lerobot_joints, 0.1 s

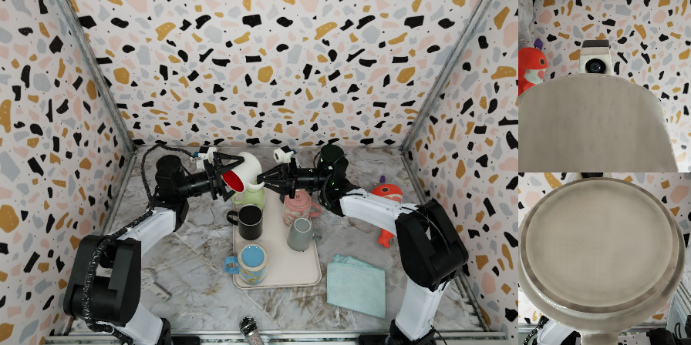R joints 26 108 70 38 -65 91, 358 45 280, -3 100 0, -3 0 -100, 15. L joints -8 91 51 39 62 -88, 379 104 284, 35 -94 0, -1 -1 100, 94. Camera -120 64 882, 64 -2 -77, -1 -100 1
{"right_j1.pos": 26.2, "right_j2.pos": 108.0, "right_j3.pos": 69.9, "right_j4.pos": 37.7, "right_j5.pos": -64.8, "right_j6.pos": 91.2, "right_grip.pos": 15, "left_j1.pos": -7.9, "left_j2.pos": 90.7, "left_j3.pos": 51.0, "left_j4.pos": 38.5, "left_j5.pos": 61.8, "left_j6.pos": -88.3, "left_grip.pos": 100}

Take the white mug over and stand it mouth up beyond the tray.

{"right_j1.pos": 26.0, "right_j2.pos": 107.6, "right_j3.pos": 69.7, "right_j4.pos": 38.3, "right_j5.pos": -65.0, "right_j6.pos": 91.3, "right_grip.pos": 0, "left_j1.pos": -7.6, "left_j2.pos": 90.5, "left_j3.pos": 50.9, "left_j4.pos": 37.6, "left_j5.pos": 62.1, "left_j6.pos": -88.4, "left_grip.pos": 100}
